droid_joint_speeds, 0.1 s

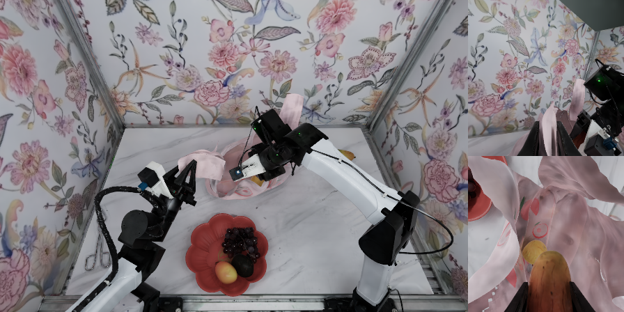R joints 41 107 111 -65 1 -80, 342 -8 233, 36 31 -88, 78 42 47, 41. L joints -27 43 21 45 1 -16, 265 168 350, 82 -42 38, -53 -81 25, 17. Camera -135 59 868, 64 0 -77, 0 -100 0

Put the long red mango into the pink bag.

[0.04, -0.14, -0.29, 0.10, 0.10, 0.72, 0.64, 0.00, 0.00, 0.00, 0.00, 0.00, 0.00, 1.00]
